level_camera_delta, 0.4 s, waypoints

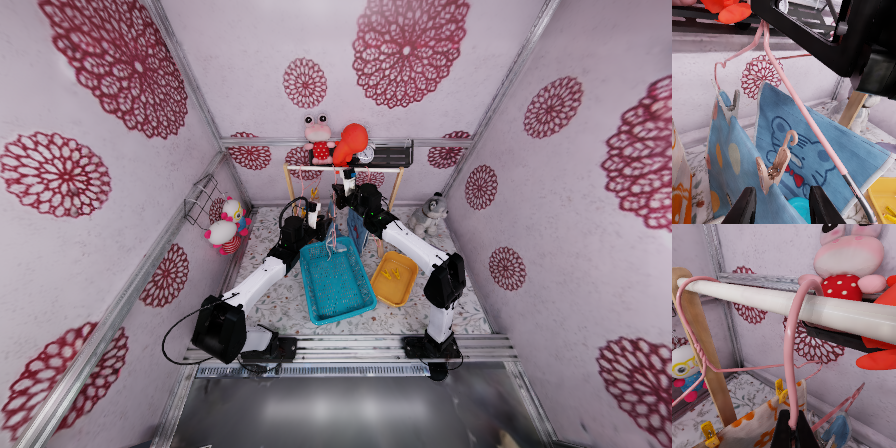R -3 505 599, -63 4 77, 78 5 63, 4. L -39 596 511, 59 17 79, 81 -15 -57, 36. Camera 891, 0 77 63, 100 0 0

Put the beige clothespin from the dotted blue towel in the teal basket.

R500496500502499500496 L500500500500500500501
